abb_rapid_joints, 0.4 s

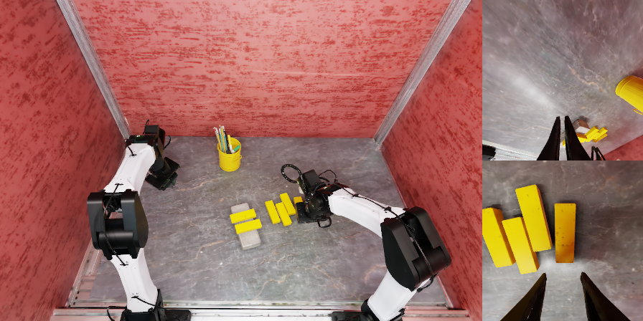R joints 25 101 63 -38 3 16, 329 -169 46, 24 2 -97, 14 -99 1, 46. L joints 3 112 98 -68 7 -53, 404 306 129, 13 -11 -99, 82 -55 17, 4. Camera -103 68 888, 63 -1 -78, 1 -100 1
T_ROB_R: MoveAbsJ [24.6,101.1,62.7,-38.2,3.5,16.3], vmax, fine, tool0;
T_ROB_R: g_MoveTo 45.5;
T_ROB_L: MoveAbsJ [3.2,112.3,97.9,-67.8,7.0,-53.5], vmax, fine, tool0;
T_ROB_L: g_MoveTo 4.5;

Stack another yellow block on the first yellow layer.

T_ROB_R: MoveAbsJ [24.4,103.4,60.6,-30.7,4.6,18.4], vmax, fine, tool0;
T_ROB_R: g_MoveTo 45.7;
T_ROB_L: g_MoveTo 3.5;
